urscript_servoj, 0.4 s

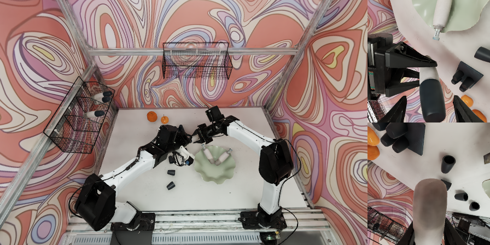R joints 29 111 91 -39 -35 92, 367 9 159, 8 70 -71, -78 -39 -48, 33. L joints -34 80 54 -9 7 117, 336 50 195, 60 -56 -57, -14 63 -77, 62. Camera -119 65 896, 63 0 -78, -1 -100 -1
servoj([0.5099, 1.9410, 1.5878, -0.6892, -0.6064, 1.6064]) # right
rq_move(167) # right
servoj([-0.5975, 1.3935, 0.9501, -0.1563, 0.1252, 2.0396]) # left
rq_move(88) # left

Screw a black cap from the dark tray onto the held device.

servoj([0.5102, 1.9410, 1.5878, -0.6892, -0.6096, 1.6079]) # right
rq_move(255) # right
servoj([-0.6055, 1.3933, 0.9457, -0.1641, 0.1321, 2.0350]) # left
rq_move(90) # left
